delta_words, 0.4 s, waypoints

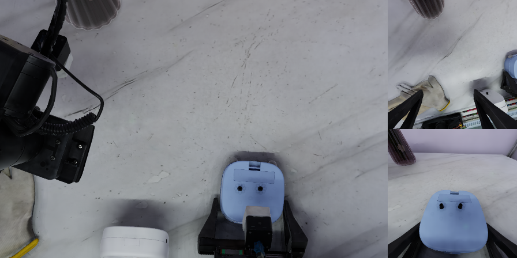R 79 737 22, 4 38 92, 100 -2 -4, 94. L -180 607 111, 8 97 22, 94 0 -34, 89. Camera 753, 0 98 19, 100 0 0

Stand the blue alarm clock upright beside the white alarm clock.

R left 3 up 5 away 8 tipaway 1 tipleft 2 open 1 L left 29 up 4 tipaway 1 cw 3 open 5
